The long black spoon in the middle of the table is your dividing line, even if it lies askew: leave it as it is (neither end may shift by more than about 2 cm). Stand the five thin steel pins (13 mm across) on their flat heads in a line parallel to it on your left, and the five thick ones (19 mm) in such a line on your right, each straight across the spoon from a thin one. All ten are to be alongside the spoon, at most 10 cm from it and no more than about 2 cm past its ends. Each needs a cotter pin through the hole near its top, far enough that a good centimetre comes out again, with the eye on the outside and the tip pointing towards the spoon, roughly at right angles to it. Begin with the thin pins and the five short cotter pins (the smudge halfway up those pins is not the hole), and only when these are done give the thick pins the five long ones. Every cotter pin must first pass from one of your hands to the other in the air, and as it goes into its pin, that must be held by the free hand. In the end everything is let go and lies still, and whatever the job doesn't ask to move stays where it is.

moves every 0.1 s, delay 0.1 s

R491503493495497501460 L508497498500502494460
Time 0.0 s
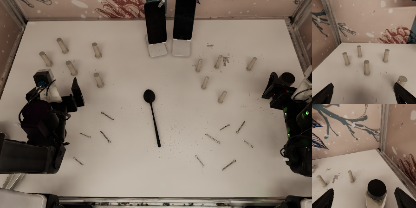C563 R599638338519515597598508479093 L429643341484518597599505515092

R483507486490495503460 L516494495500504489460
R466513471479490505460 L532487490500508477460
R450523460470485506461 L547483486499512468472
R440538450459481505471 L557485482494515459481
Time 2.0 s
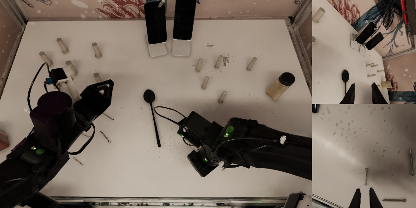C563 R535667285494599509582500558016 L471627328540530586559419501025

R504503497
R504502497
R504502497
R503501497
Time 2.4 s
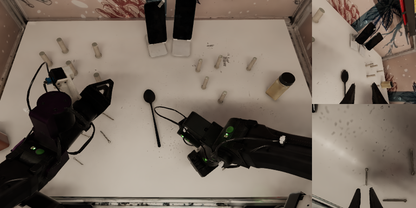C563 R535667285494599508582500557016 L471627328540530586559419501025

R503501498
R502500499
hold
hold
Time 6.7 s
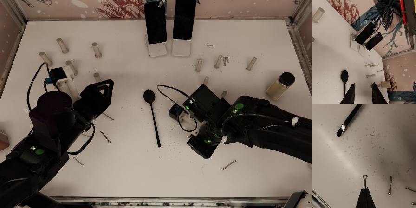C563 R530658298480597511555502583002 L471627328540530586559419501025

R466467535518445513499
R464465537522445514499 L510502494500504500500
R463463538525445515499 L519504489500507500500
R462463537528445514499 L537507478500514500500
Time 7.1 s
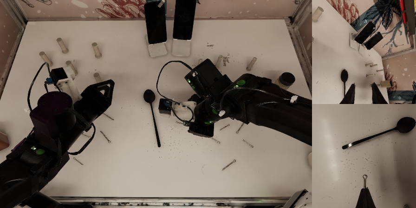C563 R523652310465593512510491599002 L473627327542530586559419500025

R462462537531445514499 L549511470500519500500
R463463532531450513499 L551513469500519500500
R464464526530454512499 L546515471500518500500
R468468511522466510499 L533514483501511500500
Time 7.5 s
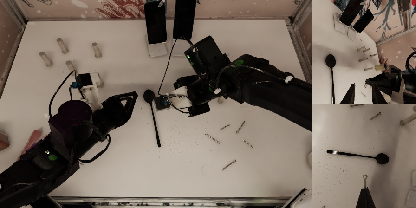C563 R514645322449585514466466588002 L490629318559531575557419488025

R471472500515477508499 L524511494501507500500
R479479495508486506499 L516509504502503499500
R485483496505492505499 L513506510
R488483497503494505499 L512499513503500498500
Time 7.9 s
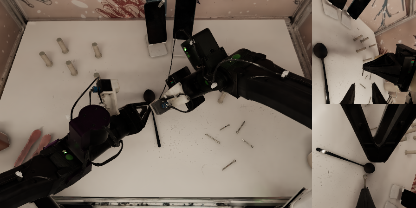C563 R509641324443581514451453574002 L498635315565534568558420485025

R490484499502496505499 L513494514504500497500
R490484499502496504499 L509490510505500497500
R491484499502497504499 L505491506504500497500
R492487499501497504499 L501493502503500498500
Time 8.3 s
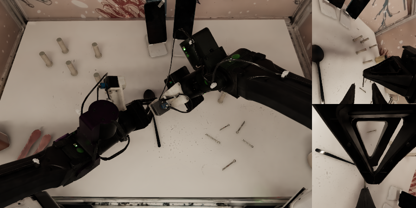C563 R508639324442580514450451572002 L501636319565533568557420484025

R496494497 L501495501503500498500
R498497497 L501496501
R500498499 L500496501
hold
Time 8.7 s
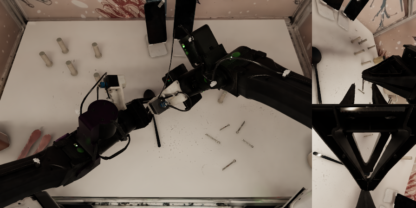C563 R506637323439578513450450571002 L502634319566531569556419483025

hold
L499502499
L499504499
L499504499
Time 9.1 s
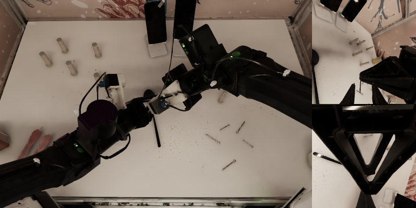C563 R506637323439578513450450571002 L502633319566529569555419481025

L499505498
L499505498
L499504498
L499503499
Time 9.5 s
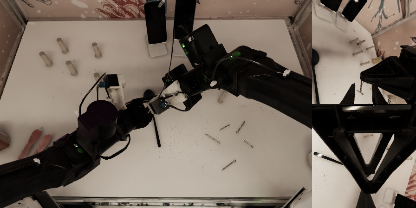C563 R506637323439578513450450571002 L502633319566529569555419481025

hold
L499504499499500501475
L498505500499500501475
L498504500499500501491
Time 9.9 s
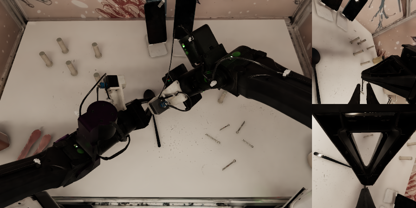C563 R506637323439578513450450571002 L502634319566530569556419482005

L499503500
L499503500
L499503500
L499503500
L499503500
L499503499
L500503499
L500503499
L500503499
L500503499
L500502499
L500502499
R500499500501500500534 L500502499
R500499500501500500534 L500502499
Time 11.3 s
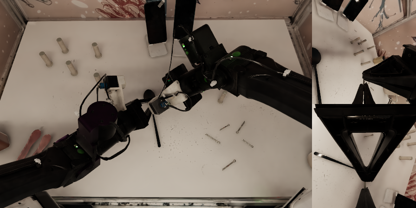C563 R506637323439578513450450571007 L502634319566530569556419482002

R500500500501500500522
L499497502
L499495502
L500495502
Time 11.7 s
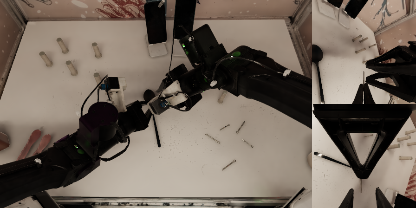C563 R506637323439578513450450571035 L502636318566532568557420483002

L500495502
L500495502
R509501505 L500495502
R518501511 L501496501
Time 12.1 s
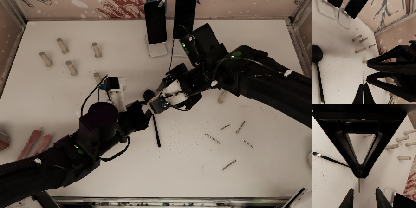C563 R506636323439578513450449570035 L502636318566532568557420483002

R539505515496507502500 L501496501
R557509517491513506500 L500496501
R568519507485522512500 L500496501
R567524498482527517500 L501496501
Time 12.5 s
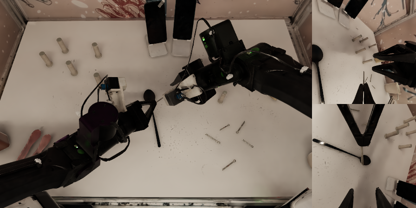C563 R520638329439577518459450576035 L502636318566532568557420483002

R562527492480531522500 L501496501
R558524494480534525500 L500496501
R557521498481536528500 L500496501
R558519500482537529500 L500497501
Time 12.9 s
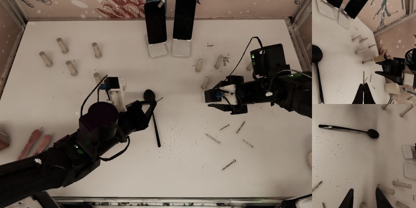C563 R544649326436572527497463593035 L502636318566532568557419482002

R558519500483536530500 L500497501
R557519500484536531500 L500498501
R545520502487531529500
R534524504490526526500
